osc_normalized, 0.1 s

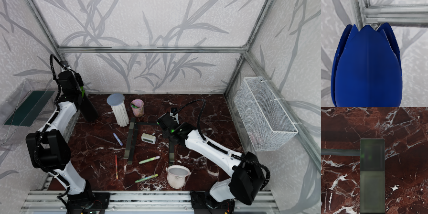R 306 -118 184, 64 -3 -77, -4 -100 0, 61. L 545 446 360, 86 51 -9, 50 -86 -12, 1. Camera -119 -54 885, 64 0 -77, 0 -100 0

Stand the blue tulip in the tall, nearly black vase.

[0.000, 0.000, 0.000, 0.000, 0.000, 0.000, -0.31, -0.008, -0.016, -0.084, 0.022, -0.022, -0.026, 1.00]
